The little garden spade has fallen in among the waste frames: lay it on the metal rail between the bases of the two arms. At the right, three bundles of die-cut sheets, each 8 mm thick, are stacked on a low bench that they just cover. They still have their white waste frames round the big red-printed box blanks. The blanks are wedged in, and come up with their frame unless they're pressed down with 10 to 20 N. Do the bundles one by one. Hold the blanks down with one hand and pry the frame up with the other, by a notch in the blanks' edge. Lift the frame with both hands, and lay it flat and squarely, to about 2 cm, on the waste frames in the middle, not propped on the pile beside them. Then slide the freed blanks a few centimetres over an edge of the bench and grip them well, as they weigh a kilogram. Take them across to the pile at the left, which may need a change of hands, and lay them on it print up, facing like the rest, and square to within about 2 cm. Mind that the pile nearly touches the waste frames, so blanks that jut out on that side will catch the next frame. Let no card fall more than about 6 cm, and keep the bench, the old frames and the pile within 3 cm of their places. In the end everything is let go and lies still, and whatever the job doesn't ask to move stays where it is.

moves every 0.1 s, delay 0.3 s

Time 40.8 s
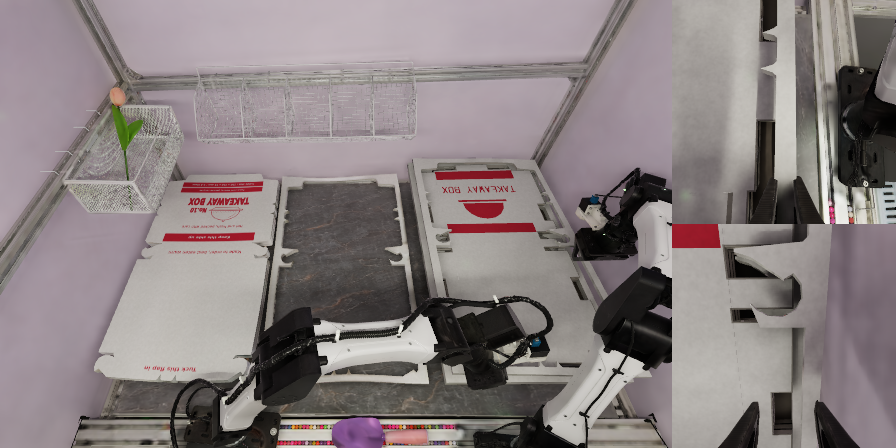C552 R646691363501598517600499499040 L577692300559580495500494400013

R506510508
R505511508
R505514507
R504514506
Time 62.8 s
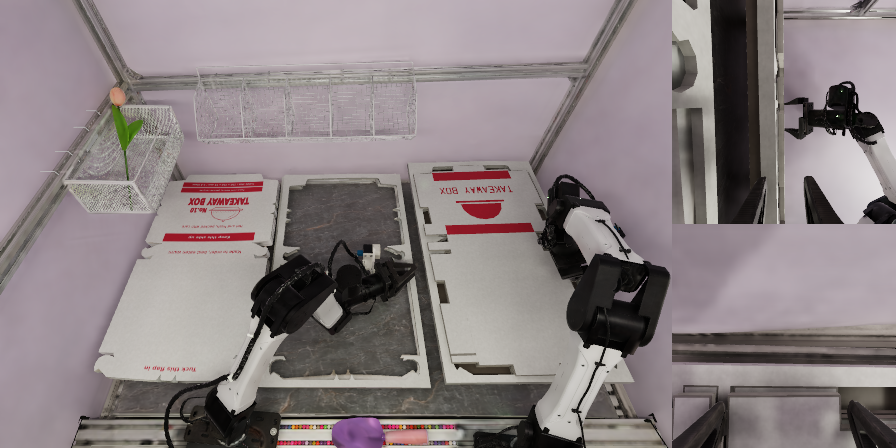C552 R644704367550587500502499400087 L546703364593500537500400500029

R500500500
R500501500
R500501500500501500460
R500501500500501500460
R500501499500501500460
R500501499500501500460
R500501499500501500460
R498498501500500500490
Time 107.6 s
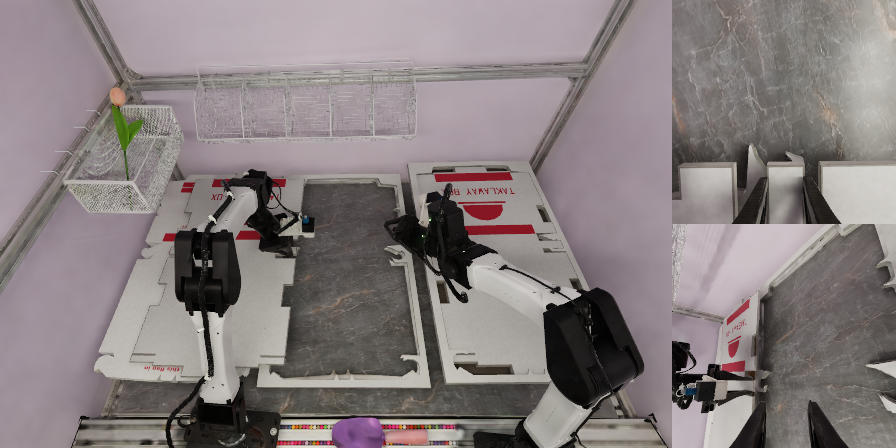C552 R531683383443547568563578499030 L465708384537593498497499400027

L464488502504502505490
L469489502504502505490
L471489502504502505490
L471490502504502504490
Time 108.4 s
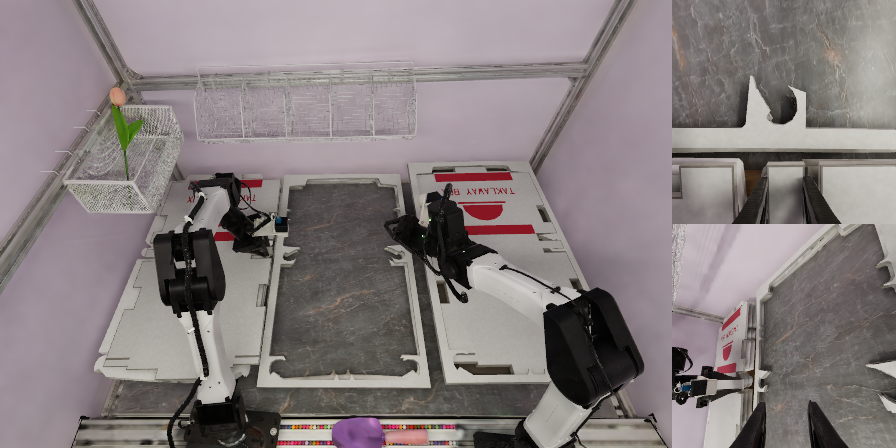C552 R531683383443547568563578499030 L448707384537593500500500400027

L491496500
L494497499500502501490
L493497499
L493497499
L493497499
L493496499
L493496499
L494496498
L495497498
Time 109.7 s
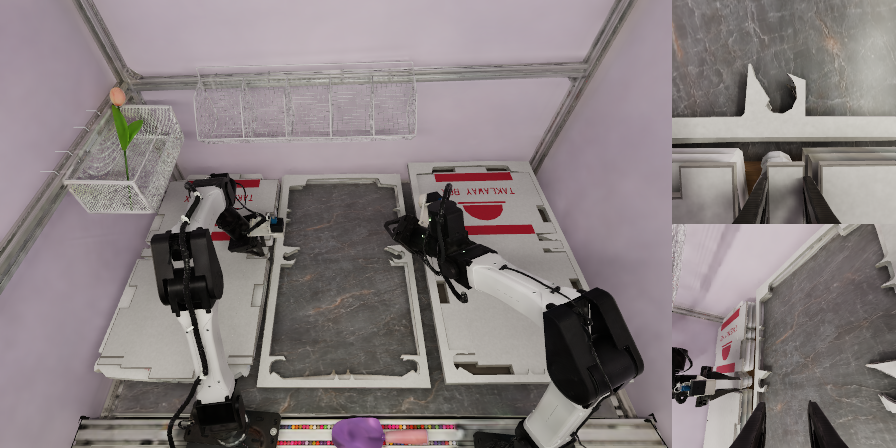C552 R531683383444547568563578499030 L445708384537593500499500400027

L500497500
L500497500
R507501500500500498477 L500497500500500500514
R514503501500501496477 L500497500500500500509
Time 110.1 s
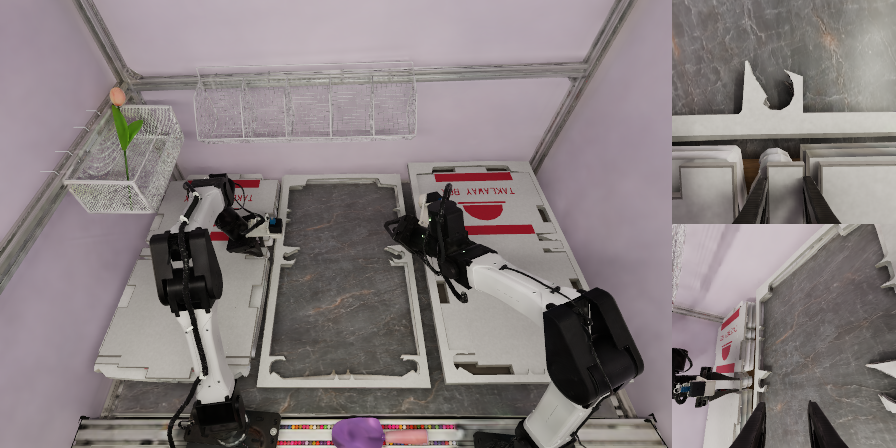C552 R531683383444547568563578499030 L445708384537593499498500400027

R528508501499502491482 L501496500500500500508
R540512501497502486495 L505498499
R536511498497501486500 L506500497499498497500
R538509495496501485500 L508494497500498497500
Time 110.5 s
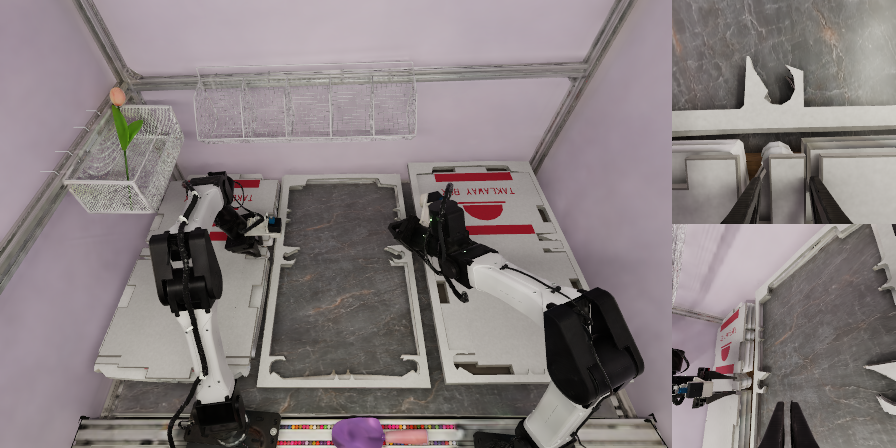C552 R532683384444547568564577498003 L443706385535594500497501400037

R540507493496500484500 L510490497500498497500
R546505492496501482500 L513485496500499497500
R538501492497501485500 L512485496500499497500
R538498488497500485500 L518482493501498497500
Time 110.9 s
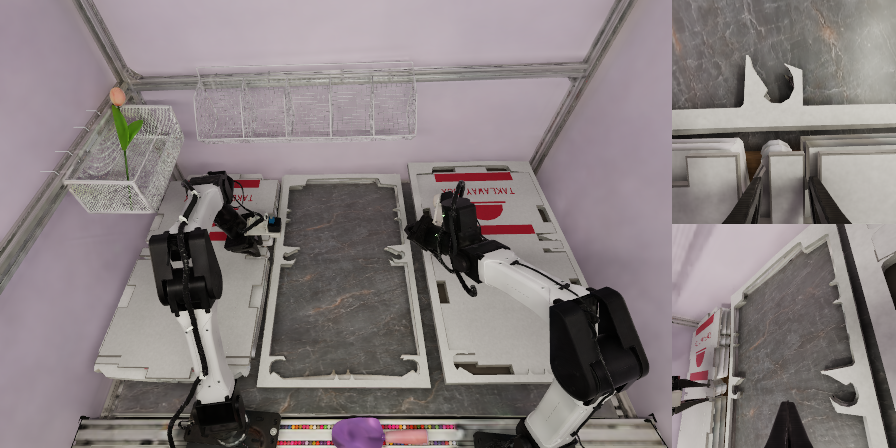C552 R543688385452556568572569494000 L443706384534594499497500400036

R539497485496498485500 L525480489501498496500
R545497483495498483500 L530478485501498496500
R538496486496499486500 L526484486500498496500
R537496482495498486500 L530491482499498495500
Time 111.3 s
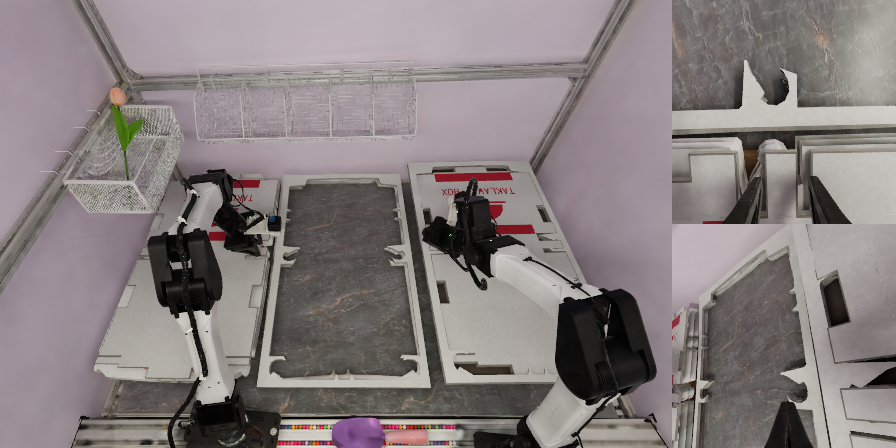C552 R555691385462565566581558489000 L445703383534594499497500400036

R537497478493497486500 L534497478498498494500
R543496475491497484500 L540498473498498493500
R537494478493498487500 L535496483500498493500
R535494474492497487500 L536495485502497493500
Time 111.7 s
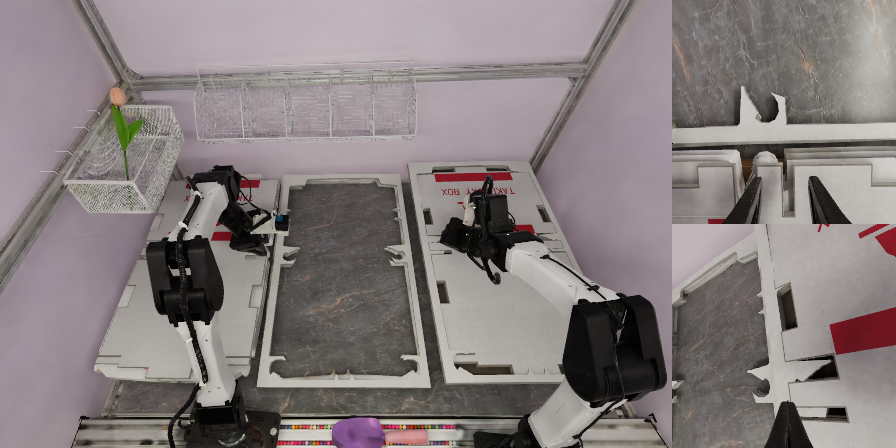C552 R567692383470572563587547487000 L451698378534594500497501400036

R535496469490496487500 L538496484502496492500
R540496466489495486500 L542499477501496492500
R533495471491496489500 L537497484502497492500
R531496467490495489500 L537497485502497492500
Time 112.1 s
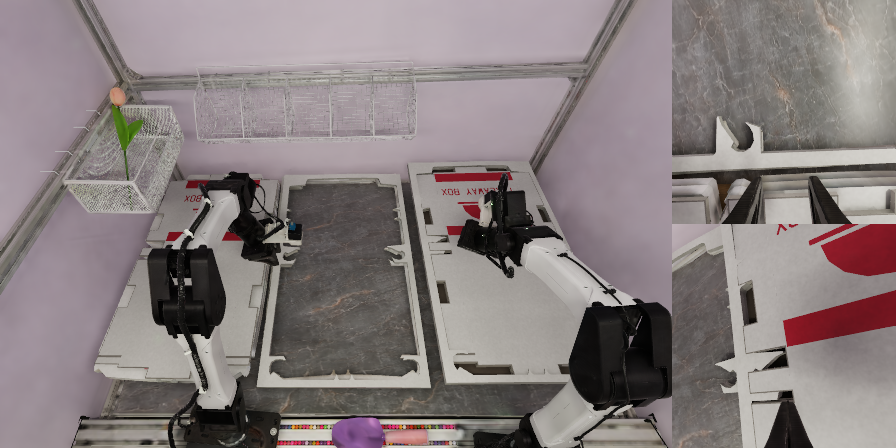C552 R578692379479579558592536485000 L459697371535593498496499400036

R530496463488494489500 L538498484502496492500
R535496459487494489500 L542499477501496492500
R528495464489495491500 L537498482501497492500
R526495461488494492500 L537496484501497492500
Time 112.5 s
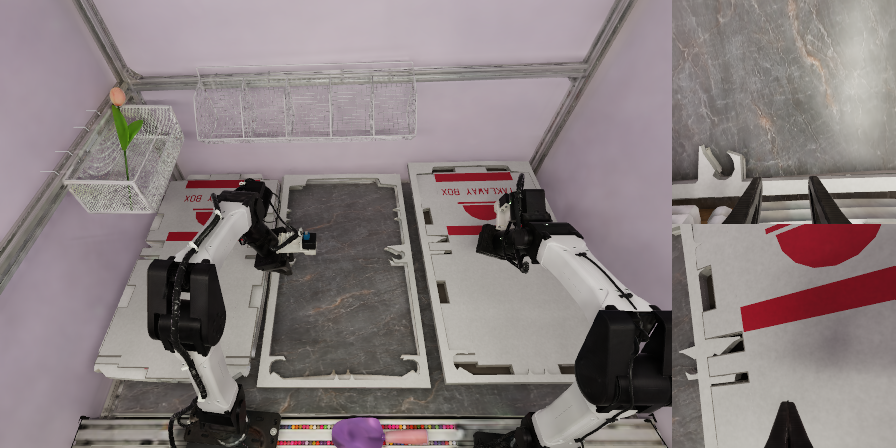C552 R589692373486585550596525484000 L469696364537593498496500400036

R525496457487493492500 L537498483501496492500
R529495452485492492500 L541499477500496492500
R523495459488494493500 L536499481500497492500
R519496457487493494500 L536497482500497492500
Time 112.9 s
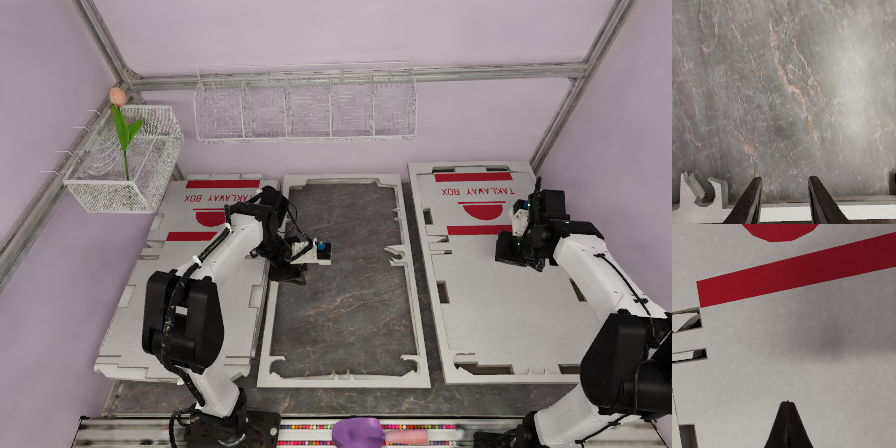C552 R599692366492591542598515485000 L478696356539592499496500400036

R518498453486492495500 L538498482500496492500
R521499447484491496500 L542499476500496492500
R517499454486493497500 L535498481500497492500
R511503456487492498500 L534498483500496492500
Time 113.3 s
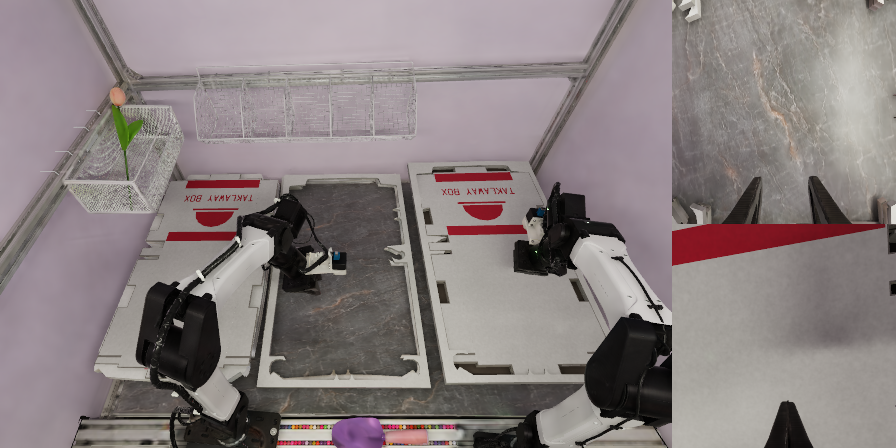C552 R607692357497595532599507488000 L487695349541591499497500400036

R508506457487492498500 L536499482500496492500
R509510454486492499500 L542500476500496492500
R506509459487494500500 L534499481500497493500
R502510463488495500500 L532498484501495493500
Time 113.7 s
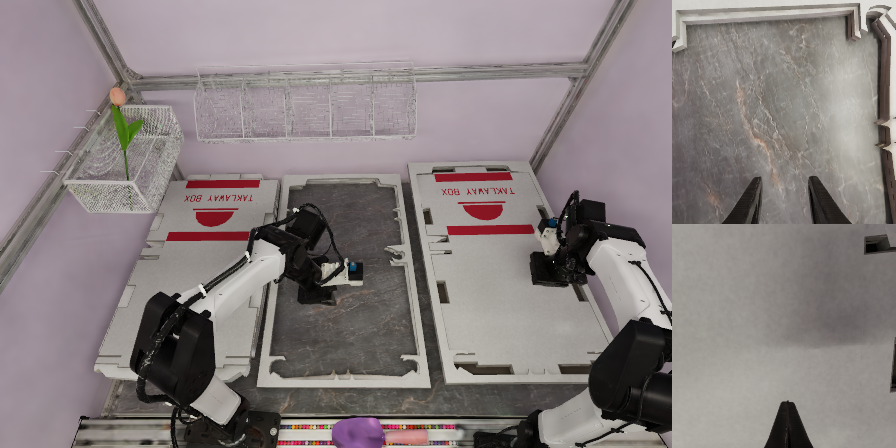C552 R614693349500597523600502491000 L495695343544590499497500400036

R498510468490495501500 L534498484501495493500
R498513468490496501500 L540499478501496493500
R498509471492497501500 L533498483501497494500
R496506476493498501500 L533498485501496493500
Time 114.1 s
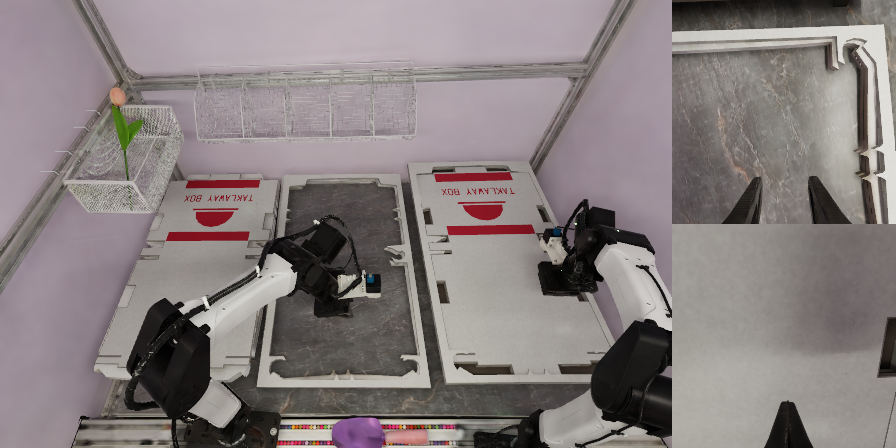C552 R619695343501599516600499497000 L506695334547588498497500400036

R495503480495498501500 L534498483501495493500
R495503482496498501500 L540498478501496493500
R495503482496499502500 L533498482500496493500
R495502483496499502500 L533498484500495493500
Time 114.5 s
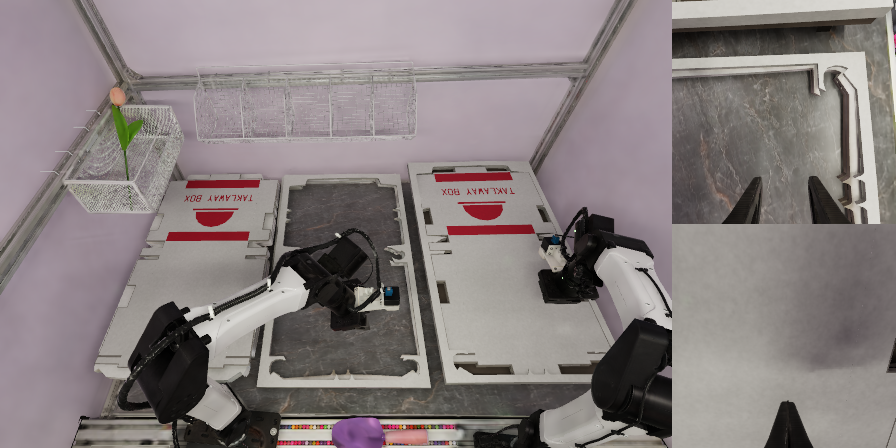C552 R619698340501599512600499499000 L515694327548588498497500400036

R495501483496499502500 L536498483500495493500
R494501483496499502500 L543499477500496493500
R494501483496499502500 L536499483500497493500
R494501483495499502500 L538499486500496493500
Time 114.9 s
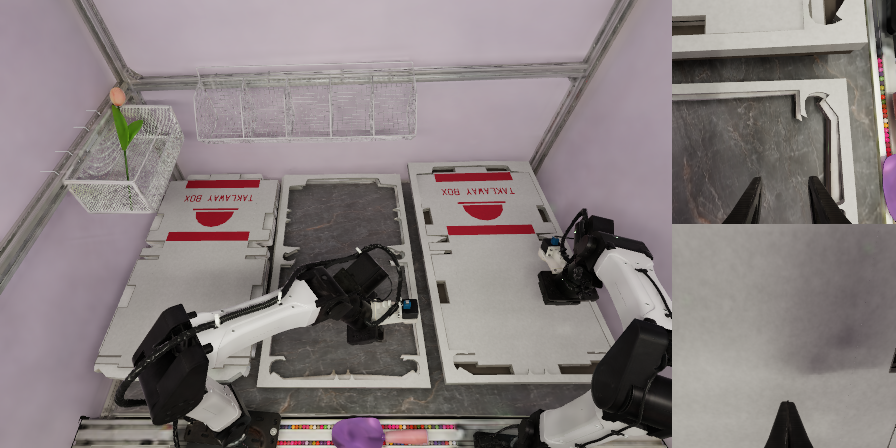C552 R619699339501599512600499499000 L523694320550587499497501400036

R495500485496499502500 L542496486500495492500
R496500488496500501500 L549495480500496491500
R497500492 L541496484500497491500
R498500495 L542498487500496492500
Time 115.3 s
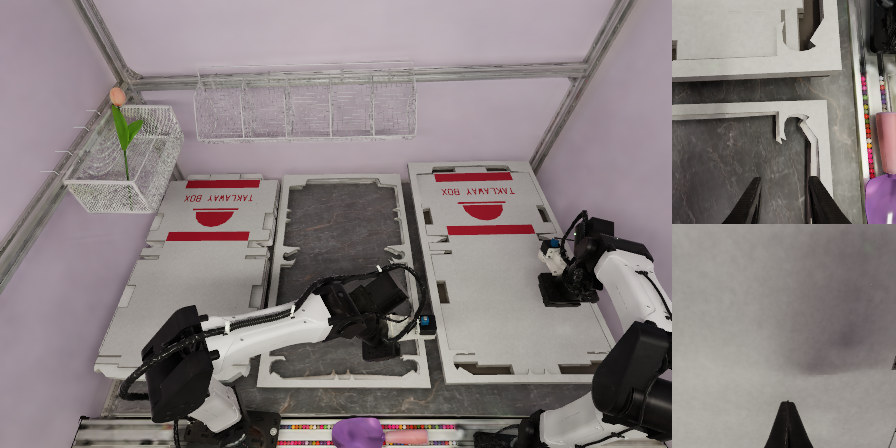C552 R619699338501599511600499500000 L531694313551586499497500400036

R499500498 L546499488500496492500
L553499486500496492500
L556502485499498492500
L556504489499497492500
